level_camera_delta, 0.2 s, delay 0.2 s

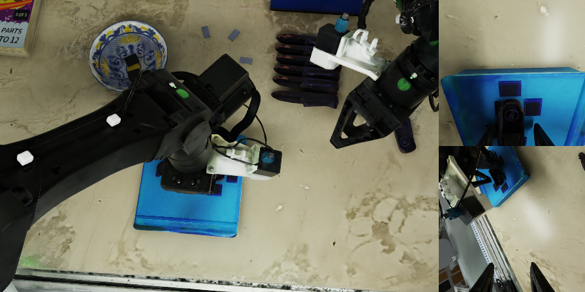R 134 722 250, -56 76 -33, 51 63 59, 39. L -62 818 227, 6 100 -2, -14 -1 -99, 40. Camera 860, -4 95 31, 100 4 0

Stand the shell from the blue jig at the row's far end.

R500500500500500500499 L503504503501499499501
